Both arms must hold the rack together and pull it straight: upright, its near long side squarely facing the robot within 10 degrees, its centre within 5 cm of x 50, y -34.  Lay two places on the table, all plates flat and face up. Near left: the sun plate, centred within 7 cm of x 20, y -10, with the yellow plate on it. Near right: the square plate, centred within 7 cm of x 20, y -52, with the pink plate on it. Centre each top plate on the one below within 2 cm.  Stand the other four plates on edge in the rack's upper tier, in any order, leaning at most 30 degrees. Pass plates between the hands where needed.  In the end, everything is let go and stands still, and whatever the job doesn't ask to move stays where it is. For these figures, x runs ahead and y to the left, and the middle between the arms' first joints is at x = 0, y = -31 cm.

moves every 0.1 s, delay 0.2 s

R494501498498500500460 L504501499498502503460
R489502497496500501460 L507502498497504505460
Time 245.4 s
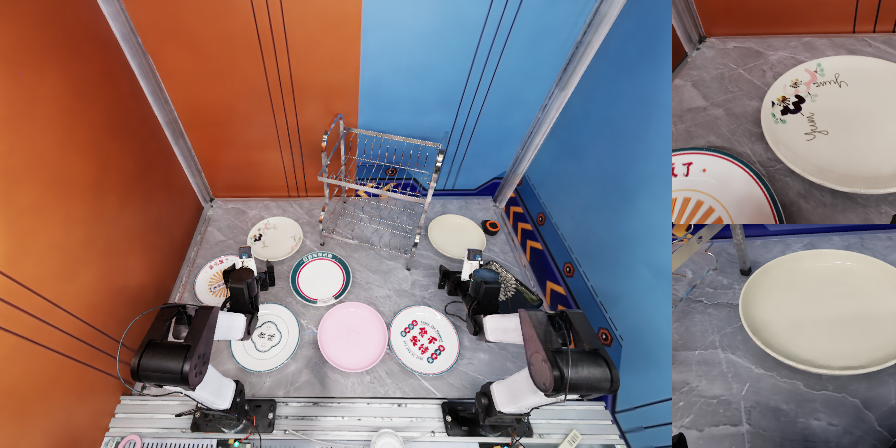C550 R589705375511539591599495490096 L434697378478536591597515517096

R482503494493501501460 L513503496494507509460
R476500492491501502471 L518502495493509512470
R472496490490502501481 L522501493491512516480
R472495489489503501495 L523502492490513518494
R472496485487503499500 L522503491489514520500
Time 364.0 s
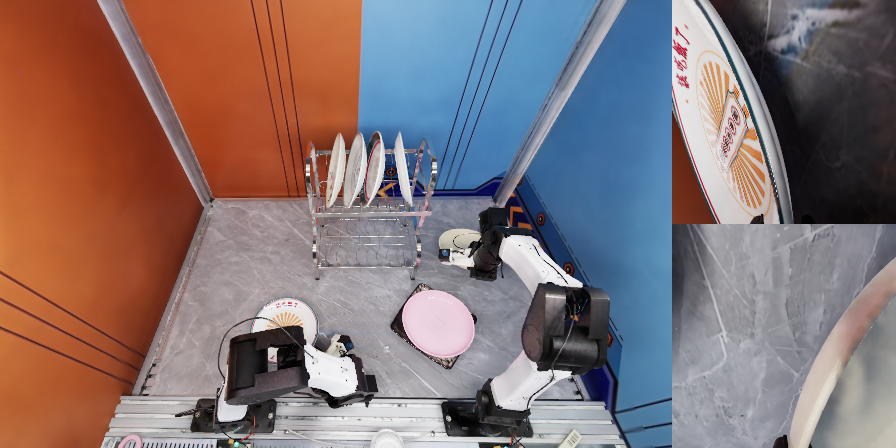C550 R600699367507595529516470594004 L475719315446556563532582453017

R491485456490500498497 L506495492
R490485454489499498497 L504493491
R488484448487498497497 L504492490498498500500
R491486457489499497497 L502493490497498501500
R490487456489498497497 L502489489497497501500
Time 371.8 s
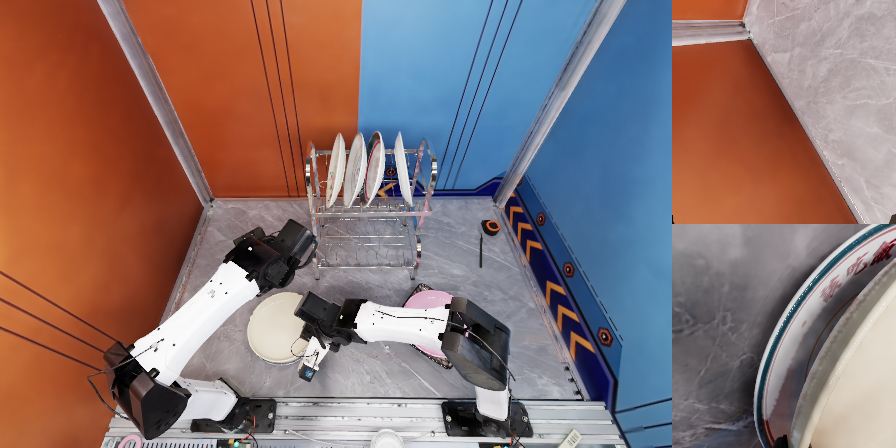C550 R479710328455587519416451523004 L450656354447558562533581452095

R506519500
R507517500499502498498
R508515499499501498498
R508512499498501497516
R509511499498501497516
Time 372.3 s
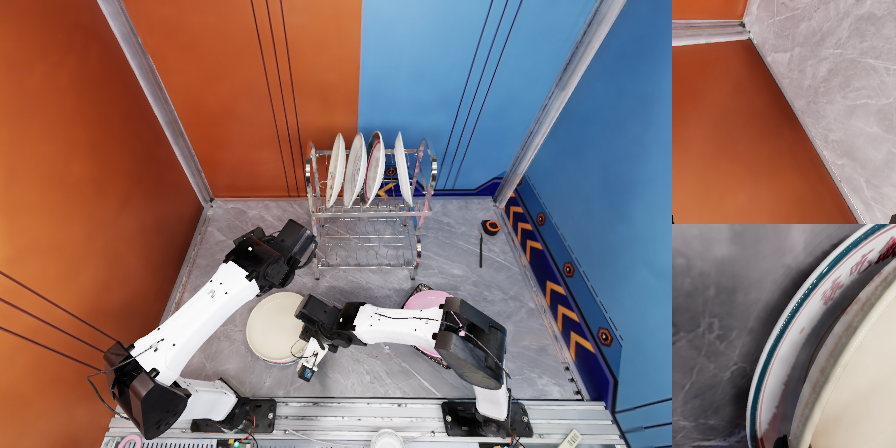C550 R477713329453586520417450523004 L450656354447558562533581452095

R509511499498501497512
R509510498498501497500
R509510498498501497500
R507509498498501498500
R508502497
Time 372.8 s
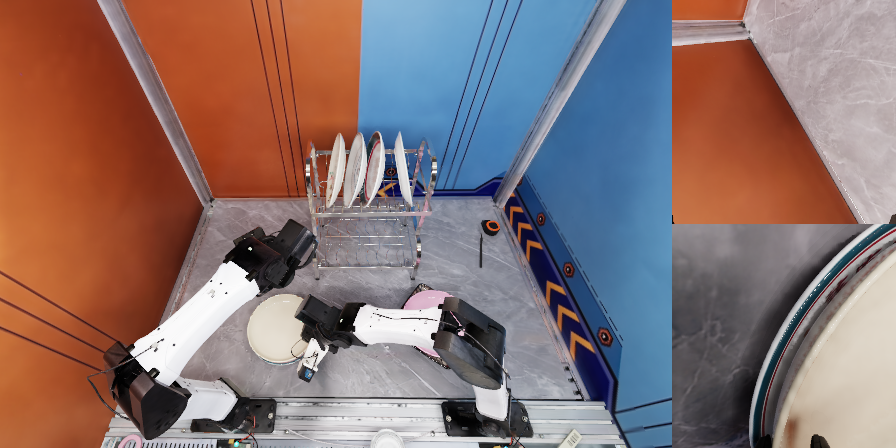C550 R478714329454587520416450523018 L450656354447558562533581452095

R510496495499501498500
R512490494
R514485494499500497500
R515476494
R514466495
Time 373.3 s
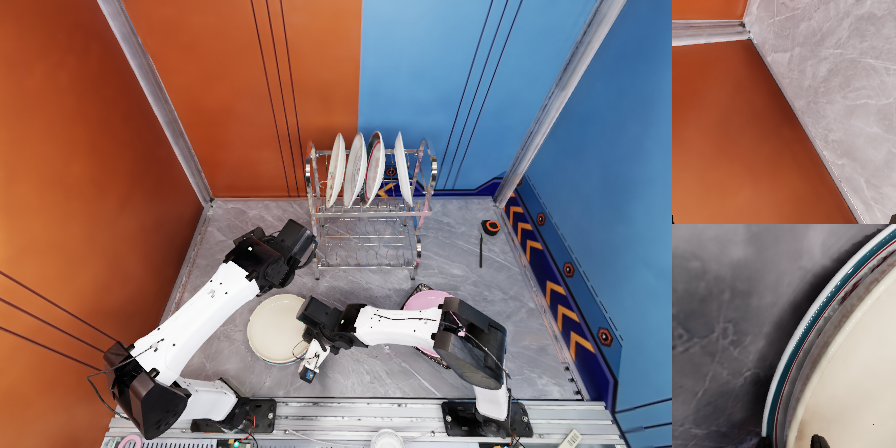C550 R480715328455587519416452524018 L450656354447558562533581452095

R517456490500500500540
R519450487500500501540
R519457485500500501540
R518469485500500500538
R517483484500500498528
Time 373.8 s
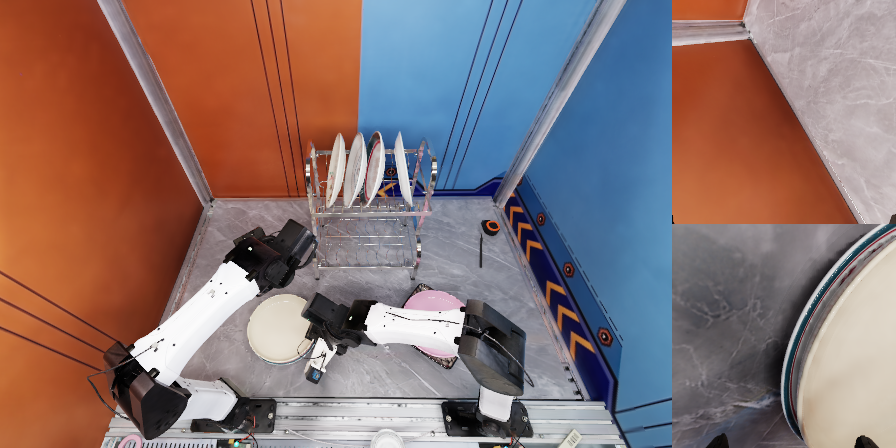C550 R484703325455587520416451524067 L450656354447558562533581452095

R517492486499501497510
R516492488
R514488491
R513486491
R512486491
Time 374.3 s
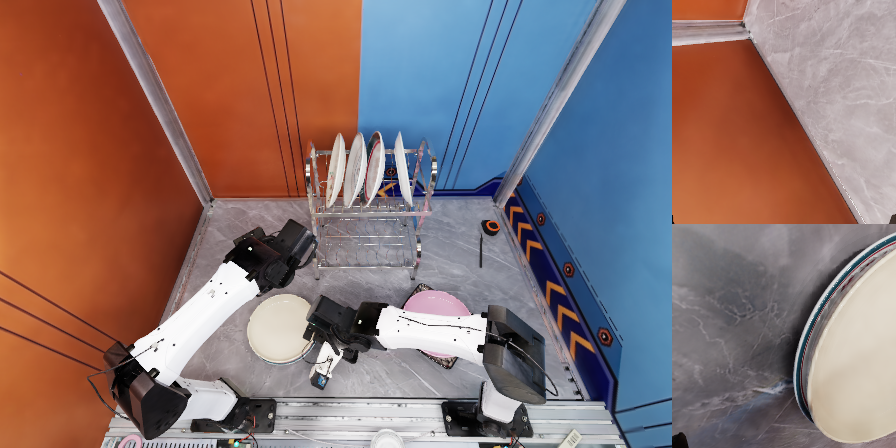C550 R488701321456588519415453525095 L450656354447558562533581452095

R511488492
R509490495
R508491496
R507491497
R507491497
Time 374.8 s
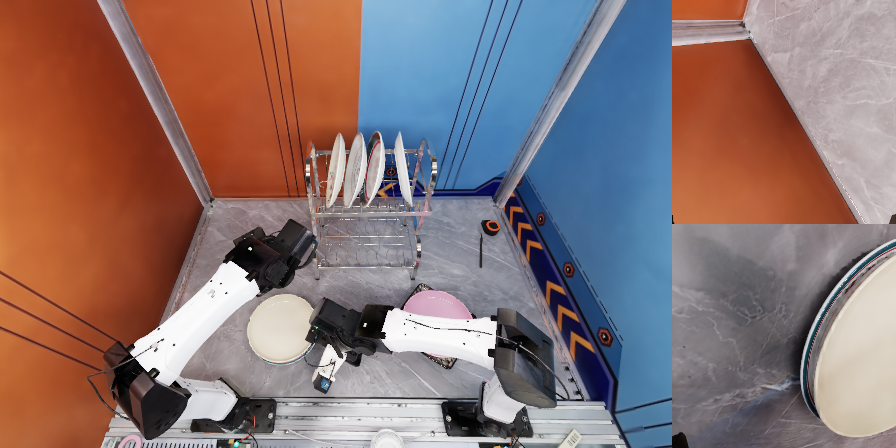C550 R489700320456588519416453525095 L450656354447558562533581452095

R507491497
R505491497
R504495498
R502499499
hold
hold
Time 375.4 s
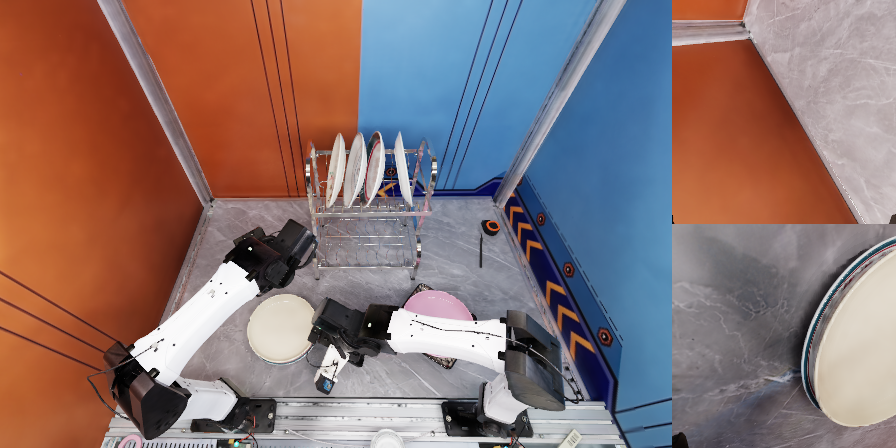C550 R491697319456588519416453525095 L450656354447558562533581452095

hold
hold
hold
hold
hold
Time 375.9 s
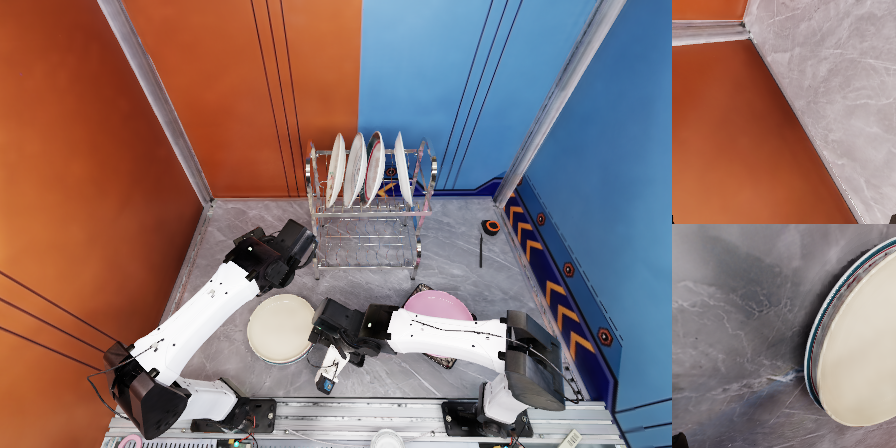C550 R491698319457588519416453525095 L450656354447558562533581452095

hold
hold
hold
hold
hold
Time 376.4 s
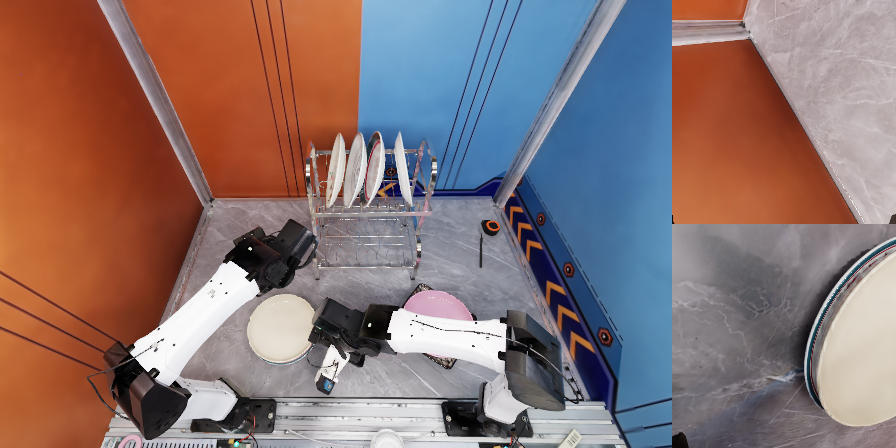C550 R491698319457588519416453525095 L450656354447558562533581452095

hold
hold
hold
hold
hold
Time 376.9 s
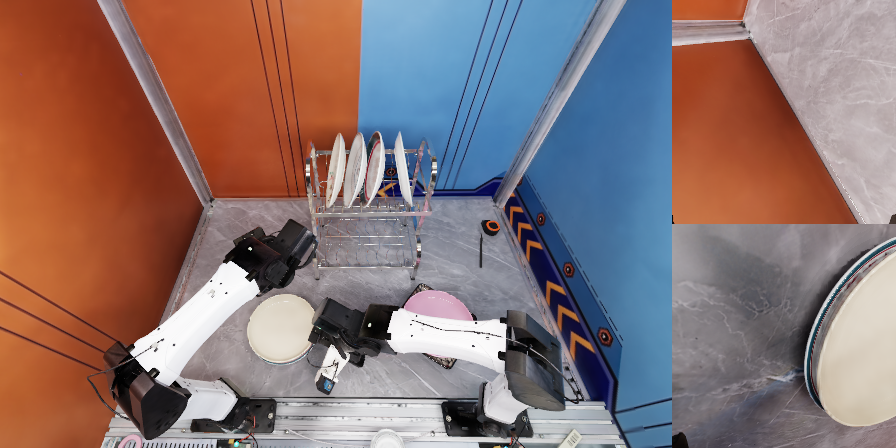C550 R491698319457588519416453525095 L450656354447558562533581452095

done
